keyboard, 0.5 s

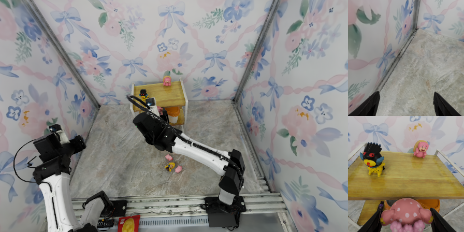R -99 534 454, -2 27 96, 99 -12 5, 62. L -513 611 338, -36 57 74, 90 0 44, 77. Camera 892, -3 78 62, 100 3 0

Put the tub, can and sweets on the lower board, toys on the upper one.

R> d7 r36 w74 i1 e1 j5 x5
